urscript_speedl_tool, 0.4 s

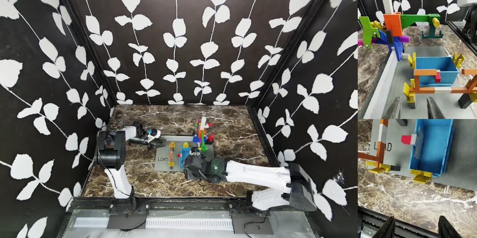R 65 753 266, -33 88 33, 94 30 15, 51. L -83 756 433, 96 27 -2, -2 0 -100, 30. Camera 883, 1 77 63, 100 -1 0

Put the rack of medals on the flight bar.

speedl(in_tool([0.000, 0.000, 0.000, 0.00, 0.00, 0.00]), a=5) # right
rq_move(113) # right
speedl(in_tool([0.002, 0.001, -0.002, 0.00, 0.00, 0.00]), a=5) # left
rq_move(169) # left
